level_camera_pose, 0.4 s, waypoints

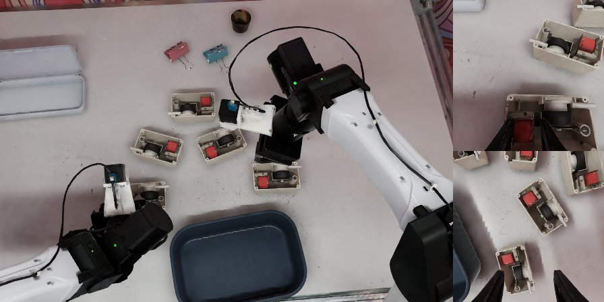R 86 749 319, -33 94 6, 18 0 98, 52. L -167 829 230, -7 70 71, 99 -1 11, 28. Camera 878, 2 93 38, 100 -2 0
R521687330467594506518500598052 L458707307493570571599499511028

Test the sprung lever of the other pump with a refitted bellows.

R521687330467594506518500598053 L458701308493573568600501509027
